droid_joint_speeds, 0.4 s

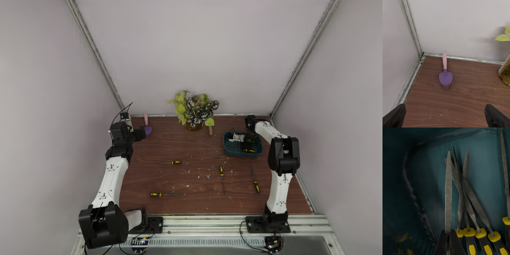R joints 2 123 97 -62 -7 -65, 417 -266 44, 2 13 -99, 92 -38 -3, 5. L joints 8 71 59 -13 0 0, 400 365 275, 89 13 -44, 14 -99 0, 93. Camera -126 50 897, 65 1 -76, 0 -100 -2

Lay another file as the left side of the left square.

[0.17, -0.24, 0.05, -0.15, -0.09, -0.19, 1.00, 0.00, 0.00, 0.00, 0.00, 0.00, 0.00, 0.00]
